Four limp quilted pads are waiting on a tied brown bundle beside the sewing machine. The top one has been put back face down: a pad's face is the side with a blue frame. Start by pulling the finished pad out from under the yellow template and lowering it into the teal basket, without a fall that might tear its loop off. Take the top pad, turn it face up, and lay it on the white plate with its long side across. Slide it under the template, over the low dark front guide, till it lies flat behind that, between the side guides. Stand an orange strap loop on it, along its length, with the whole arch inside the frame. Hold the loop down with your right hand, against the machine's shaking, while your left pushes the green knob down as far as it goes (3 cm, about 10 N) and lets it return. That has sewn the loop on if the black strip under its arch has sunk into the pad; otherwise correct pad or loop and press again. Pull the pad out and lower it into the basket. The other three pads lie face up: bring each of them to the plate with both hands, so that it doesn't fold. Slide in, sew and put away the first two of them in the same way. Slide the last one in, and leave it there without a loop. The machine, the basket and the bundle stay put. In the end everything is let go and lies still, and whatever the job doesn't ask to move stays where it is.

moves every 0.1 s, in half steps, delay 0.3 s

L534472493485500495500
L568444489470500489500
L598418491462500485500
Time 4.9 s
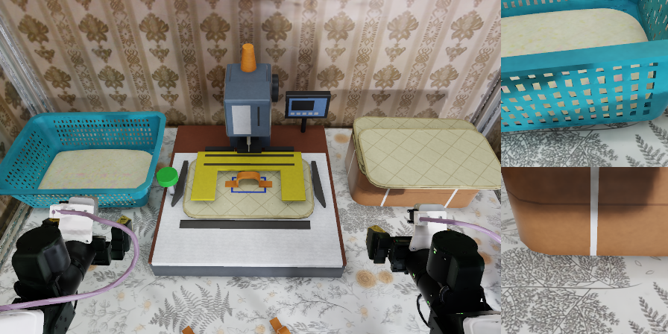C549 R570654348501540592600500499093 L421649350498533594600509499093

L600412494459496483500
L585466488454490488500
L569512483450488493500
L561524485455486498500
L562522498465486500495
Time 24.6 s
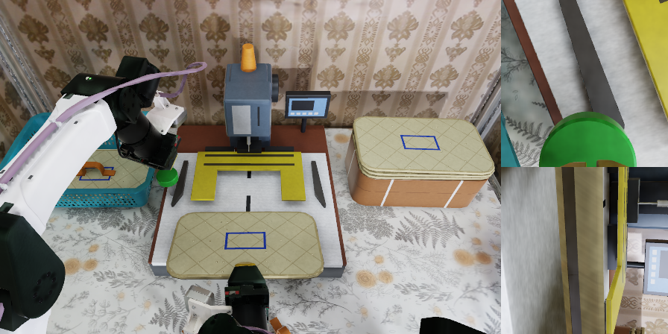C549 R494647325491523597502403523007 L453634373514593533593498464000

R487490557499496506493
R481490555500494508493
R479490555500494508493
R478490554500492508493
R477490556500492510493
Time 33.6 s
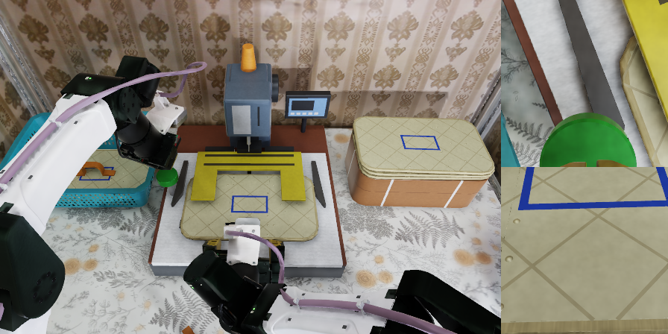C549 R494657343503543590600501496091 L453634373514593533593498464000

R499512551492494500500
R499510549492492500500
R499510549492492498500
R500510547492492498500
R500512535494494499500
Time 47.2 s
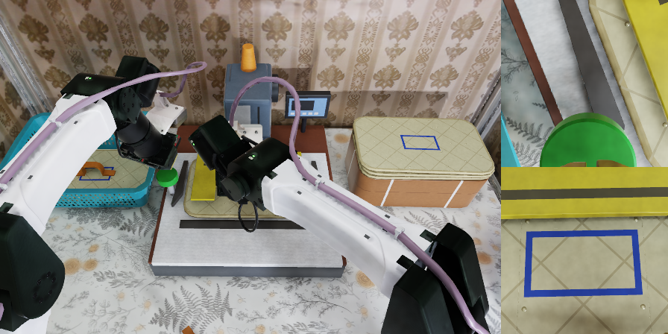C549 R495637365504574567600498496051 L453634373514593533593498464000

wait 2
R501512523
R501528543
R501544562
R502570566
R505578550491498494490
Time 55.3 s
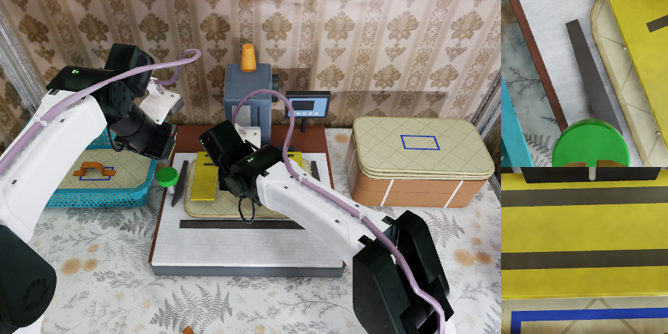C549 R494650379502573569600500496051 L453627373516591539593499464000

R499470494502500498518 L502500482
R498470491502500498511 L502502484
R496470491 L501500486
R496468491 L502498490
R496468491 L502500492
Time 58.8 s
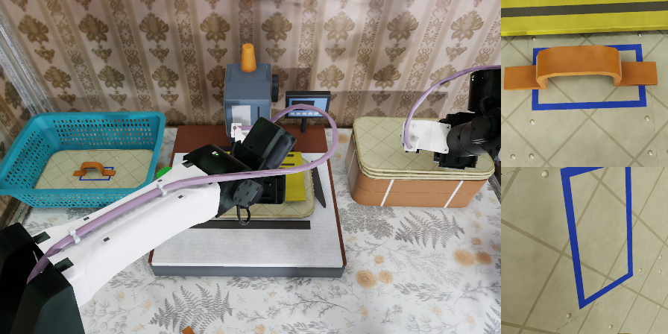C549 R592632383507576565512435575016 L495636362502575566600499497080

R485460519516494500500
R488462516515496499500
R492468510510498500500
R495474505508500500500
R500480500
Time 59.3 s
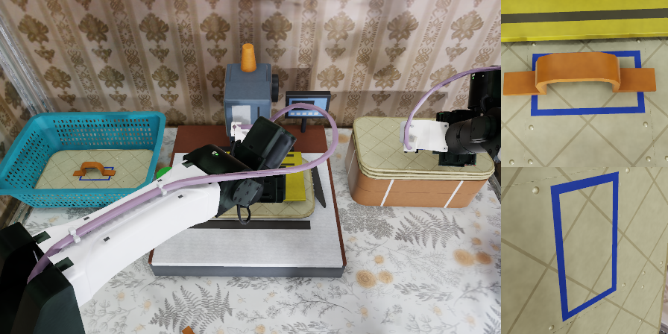C549 R591630385504574567507433574000 L496636362503575566600499497080

R501488496
R501490494
R501492494
R501496494
R501502494
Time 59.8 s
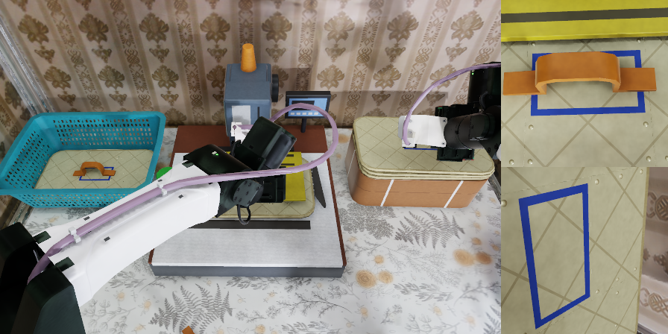C549 R590627387503571570506430571000 L496636362503575566600499497080

R501508496
R501510496
R501510496
R501510496
R501510496
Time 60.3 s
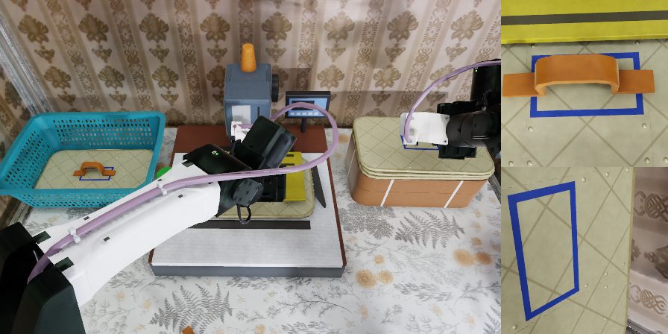C549 R590625386503570571506429570000 L496635362503575566600499497080

R501510496
R501508496
R500504498
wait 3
R502520519494500501500 L496516526
R504538538490500500500 L493532552500498500500
R503540540490500500500 L493532548
R504564544484498500500 L489538557
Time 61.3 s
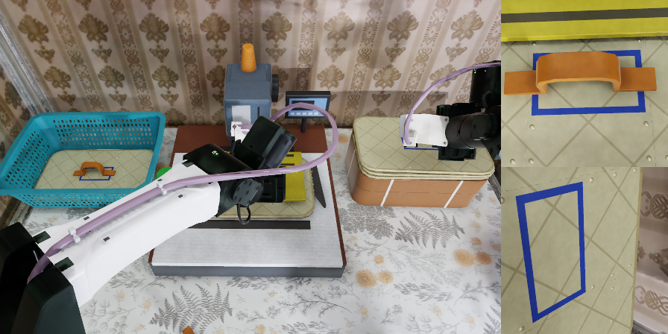C549 R589626386503571571506429570000 L496636362503575566600499497080

R504580538479498501500 L495532560
R505568532482498500500 L504514554508500494500
R503570525484498500500 L505520550508500494500
R502566519484498500500 L504520544508500494500
R502558519485498501500 L506514538508500494500
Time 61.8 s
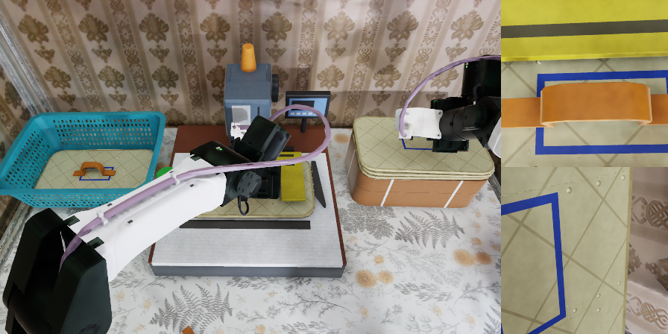C549 R590630394503572570506430571000 L493644370500577564600502499080

R501560515488498499500 L504518536508500494500
R500560508488498499500 L505516532508500494500
R501558506490498500500 L506514530508500494500
R500560508490498500500 L506512528508500494500
R500566508490498500500 L505504524507500495500
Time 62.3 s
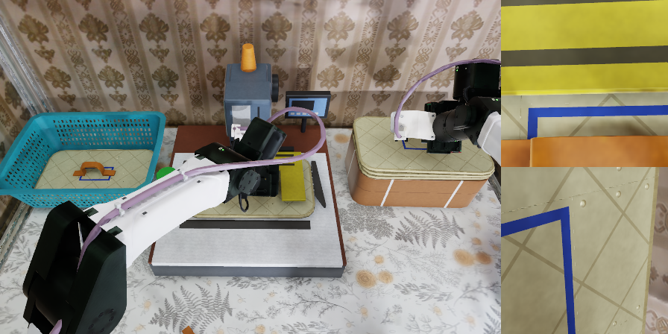C549 R590635397503574567506433574000 L493650375499577563600502499080

R500570510490498500500 L506496520508500494500
R500572510490498500500 L504492517508500494500
R499572512492498500500 L504492517508500494500
R500570510492498500500 L503492515507500495500
R500562510492498498500 L501494515507500495493
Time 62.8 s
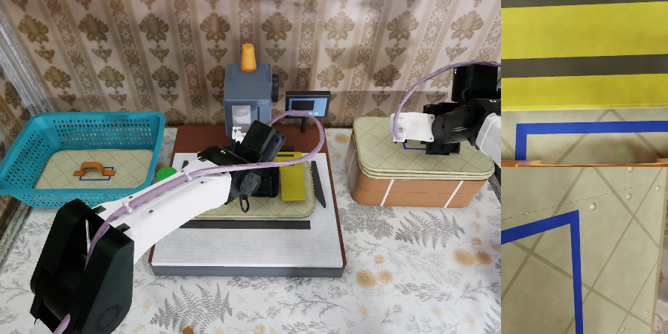C549 R590637397503574567506433574000 L493653377500577564600501498080

R500556510492498498500 L501496513505500497493
R500552508492498498500 L500498508503500497486
R500552508492498498500 L500502502500500498486
R502552509492498498500 L500504498500500500486
R503544507494498499500 L501506496500500502486
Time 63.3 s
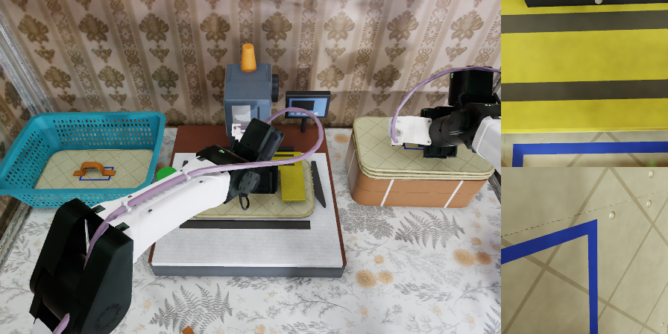C549 R590640398502575566506434575000 L494652379502575566600499498071

R502528500 L499506496498500502486
R502528492492500500500 L499506496498500502486
R500528490490500500500 L499506496498500502486
R501528488489500502500 L499506496498500502493
R499528487489500502500 L499506496498500502493
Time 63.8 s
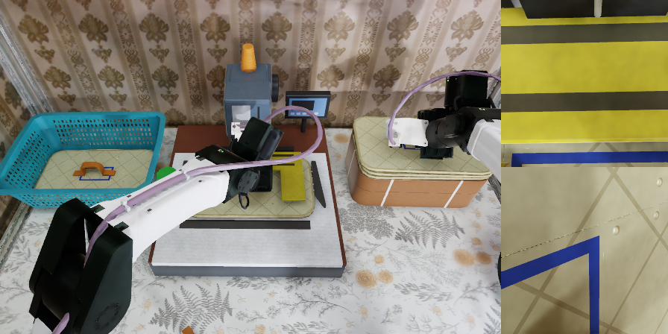C549 R590642400502574568505432573000 L494651380502574567600498498052

R499528485489500502500 L499506496498500502493
R501526486489500502500 L499506496
R501524486489500502500 L499506496
R501524488489500502500 L499506496
R499524485489500502500 L499506496
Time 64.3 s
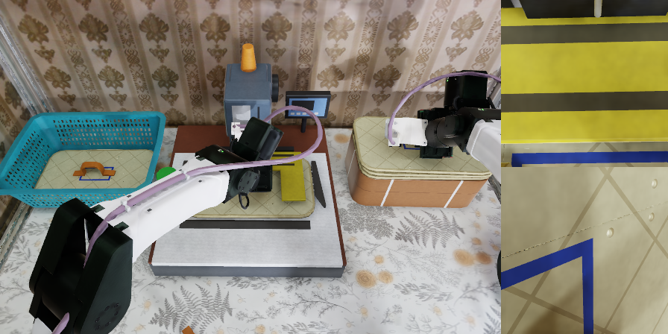C549 R590642401502573568505432573000 L494651380502574567600498498051

R500524484489500502500 L497506495
R500524484489500502500 L497506497
R500524484489500502500 L497506497
R500524484489500502500 L497506495
R500524484489500502500 L499506496
R500524484489500502500 L497506497
R500524484489500502500 L497506497
R500524484489500502500 L497504497
R500524484489502502500 L499504496
R500524484489502502500 L499506496
R497524477489500502500 L499496487
R494522470489500502500 L497486479
R492522463489500502500 L494486452
R489520457489500502500 L492484426
R487518450487500501500 L495482403
R485518449487500501500 L501482394
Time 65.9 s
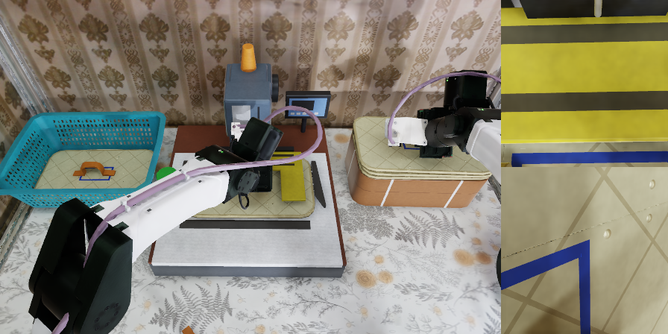C549 R590642401503573569505431573000 L494651379502574567600498498051

R483516449487500501500 L505482388
R479516446487500501500 L504482392
R479496448487500503500 L503480396
R482478451485500503500 L500480398
R485460447487500503500 L495470405504500501490
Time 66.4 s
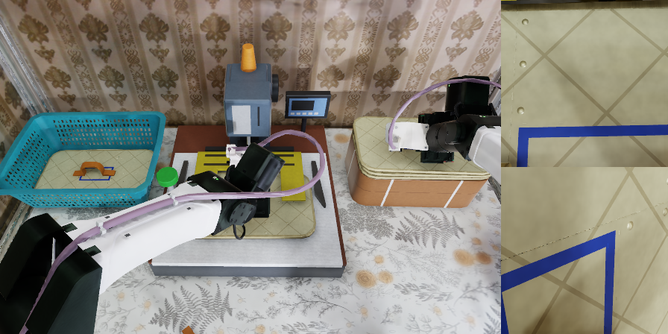C549 R590642398503572569504430572000 L493651362501575566600499499051

R485442437491500502500 L485460413
R487424423498500502500 L466438431508498500490
R488408417506502501500 L450416448515498497490
R490392416516502500500 L432386473521496497490
R492374424527502500500 L426356494530496492490
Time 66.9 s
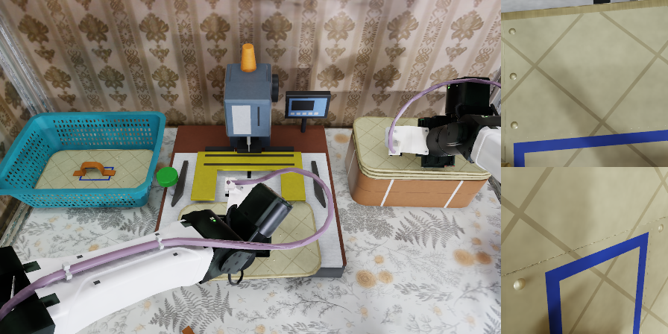C549 R589642392502576565504435576000 L492651343502576565600500497052

R494376456531502499500 L418342517535498491490
R498378489533502499500 L406348528534498493490
R500388510533502499500 L396370544530498496490
R501400513531502499500 L398390551525500497490
R501400513531502499500 L401416566519504496490
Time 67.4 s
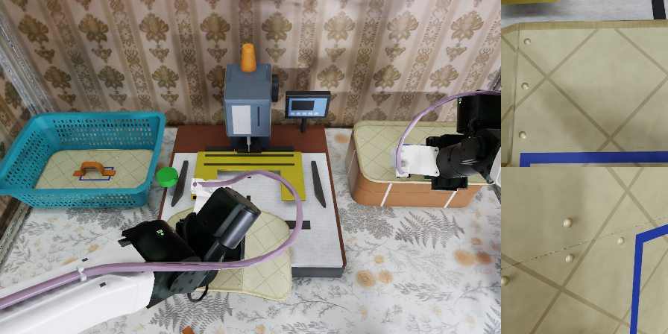C549 R587640376501580560505440580000 L479637336502572569600500497052

R501400513531502499500 L405430575517508496490
R501402513531502499500 L410434589518510494490
R501412513529502498500 L418430600523512491490
R501434513523502499500 L426426612525514489490
R502466511514502501500 L427418623529514490490
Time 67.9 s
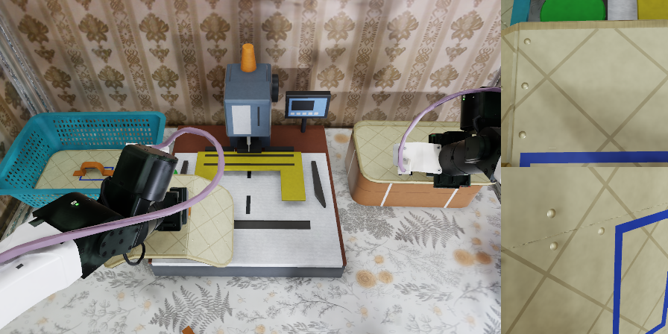C549 R587636376502578562505438578000 L454628347496570571600503503052

R501492506 L426408629533514491490
R501504504 L424404630534514493490
R500506502 L420404630534514495490
R500508500 L416408629534512495490
R500508498 L414410626531512497490
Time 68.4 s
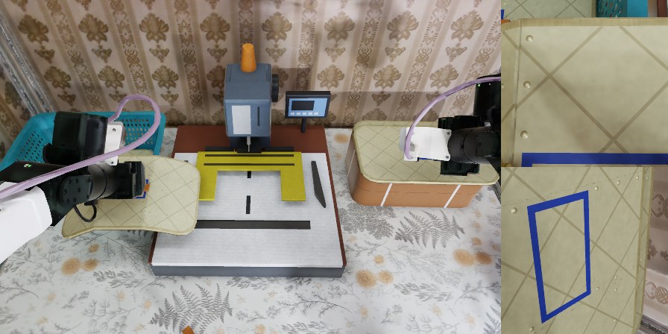C549 R587626377503570571505429570000 L433630363497573568600501504052

R500508498 L411410623531512499490
R500506500 L413416616527512500490
R500504500 L415426606522512501490
R500504500 L428446591518510502490
L440462577514510501490
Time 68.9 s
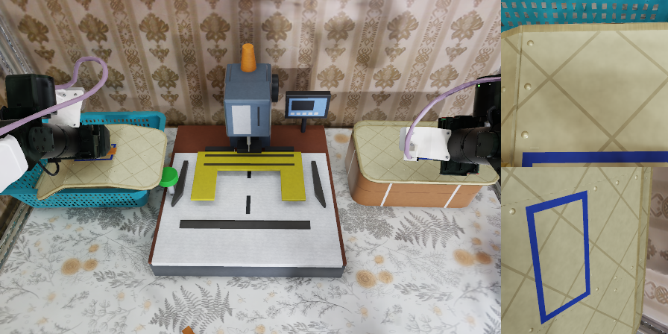C549 R587626377503570571505429570000 L412628384498570572600498504052

L463486557508510500490
L475498548506510501490
L489512532502508500490
L496520526502508502490
L499520522503506503490
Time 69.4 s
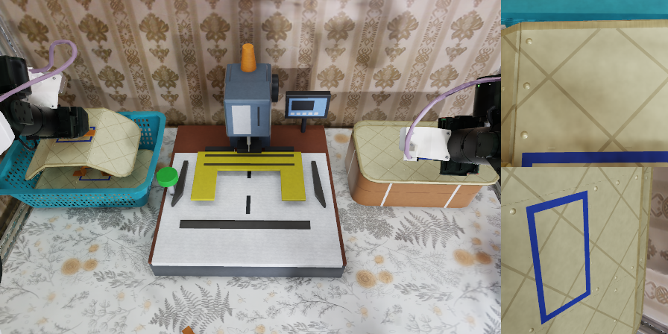C549 R587626377503570571505429570000 L397632399499571570600498503052

L499518524505506503490
L499518522508504502490
L498522520510504502490
L498520520512504503490
L497512524518504504490
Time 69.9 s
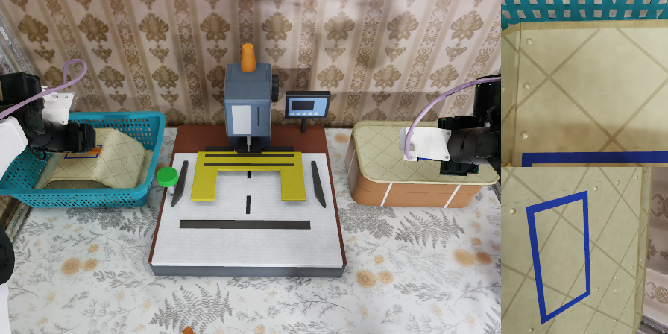C549 R587626377503570571505429570000 L396646399501578562600497501052

L494506527521504505490
L494504527521502505490
L496502516514502503490
L498500510510502502490
L499500504
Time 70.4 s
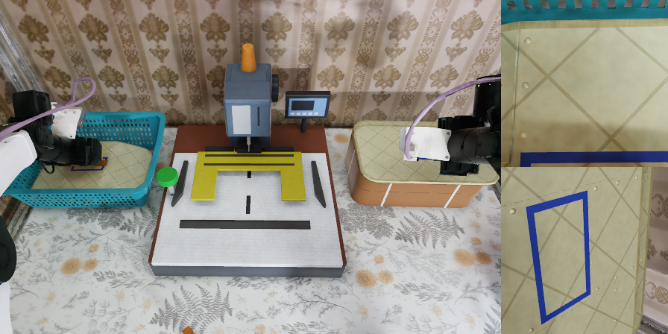C549 R587626377503570571505429570000 L396655399502578562600497501052

hold
hold
hold
hold
hold
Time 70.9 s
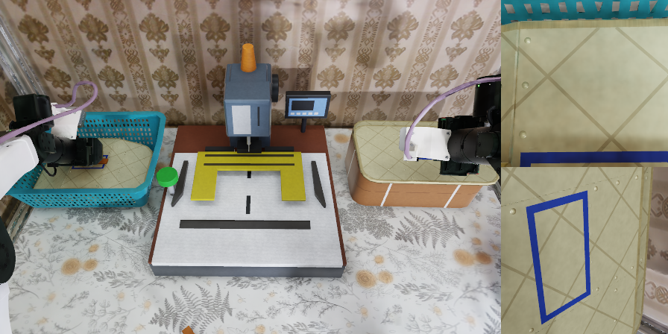C549 R587626377503570571505429570000 L396655400501575566600498500052

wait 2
R525506481517498498514 L500500500500502500514
R549512464535498498514 L498500500500502500507
R569510448554498496523 L498498502502502500524
R581466459574498492515 L496488507506502501517
R574428482590494490522 L497460505506502501511
R566416490595490487515 L498436502508500500500
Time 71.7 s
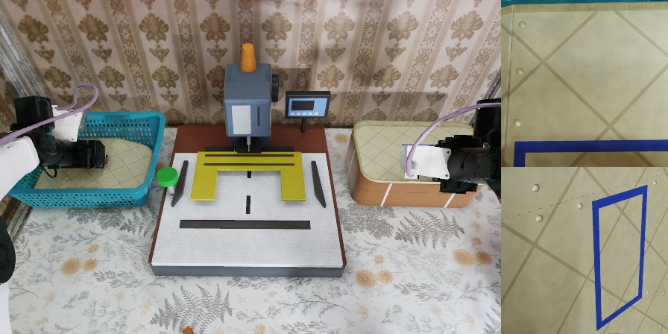C549 R590637371501571570508430571016 L396657399502577564600498500064

R555428492590490483520 L501412488510500500500
R547438492584490482512 L503388476512500501500
R533450501578490481516 L511362453518500500500
R526476504569492483510 L516344440529500500500
R516494502560494487514 L522338431534500502500
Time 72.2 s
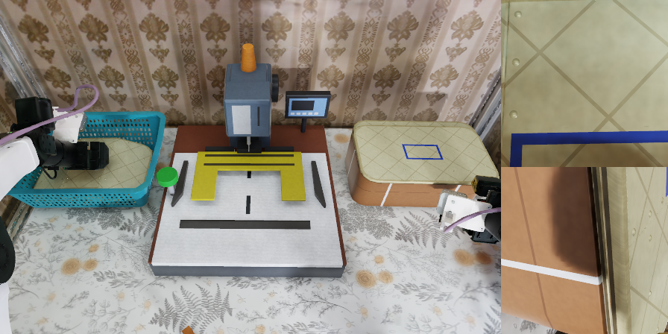C549 R606643360503544590511410543049 L397657398502578563600498500078

R514494501558496488509 L522336437541500501500
R509464516550498487505 L513364470538500502500
R506440528542498487500 L507396497533500501500
R504422538533500489500 L500424516527500500500
R507428549527500490500 L501444515519500498500
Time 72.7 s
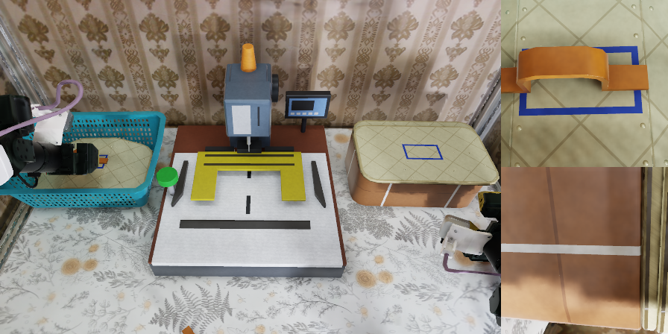C549 R610654360502520598507402520070 L400641382502574567600498499078

R503450550518500494500 L501446513519500498500
R499468549511500496500 L499446512518498500500
R500478547509502498500 L497448512516498500500
R500484547 L498454508514498501500
R503492533 L499466504510500500500
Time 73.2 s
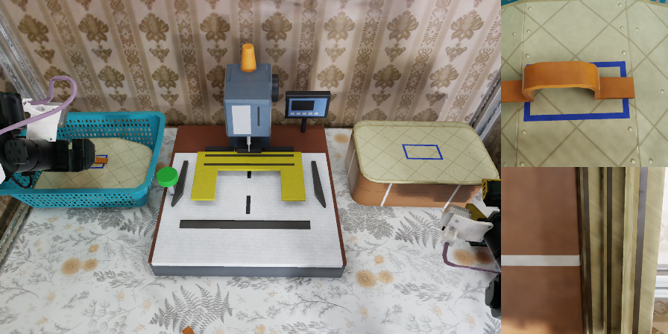C549 R612647366501506600502400506070 L401636382502570571600498498078

R504496519500506502500 L499480504
R508496510500508502500 L500494502
R508496508500508502500
R508494508502508502493
R508492508502508502493
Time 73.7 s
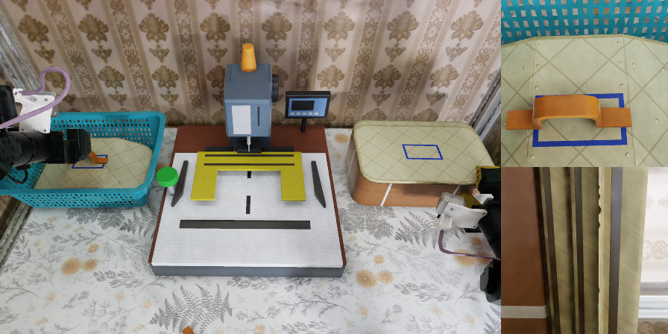C549 R610646372498504600501400504070 L401629383502565576600499499078

R506492508502506500486
R505494505502504500486
R502498502500502500486
R500498500500502500486
R500500500500500500486
